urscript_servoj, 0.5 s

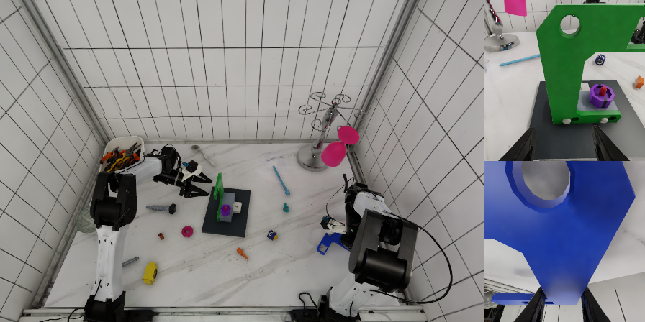R joints -21 96 56 -58 19 -71, 209 -442 48, -22 -27 -94, 79 -62 -1, 38. L joints -10 138 104 -52 71 84, 428 72 91, -15 -94 -32, -99 15 1, 54. Camera -126 -65 893, 65 0 -76, 0 -100 -1
servoj([-0.3681, 1.6675, 0.9787, -1.0086, 0.3297, -1.2441]) # right
rq_move(153) # right
servoj([-0.1737, 2.4053, 1.8132, -0.9024, 1.2401, 1.4744]) # left
rq_move(107) # left

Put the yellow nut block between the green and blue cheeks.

servoj([-0.3674, 1.6437, 0.9916, -1.0248, 0.3297, -1.2451]) # right
rq_move(255) # right
rq_move(105) # left
